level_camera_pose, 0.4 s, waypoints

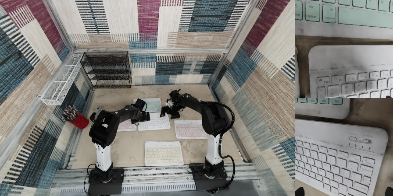R 145 836 490, -41 91 -4, 91 42 7, 93. L -41 858 479, 23 93 27, 96 -26 7, 93. Camera 884, 0 78 63, 100 0 0
R536709372459591496591542507093 L490714370523593527596474507093

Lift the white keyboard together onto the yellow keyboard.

L485715368520594526597477506093
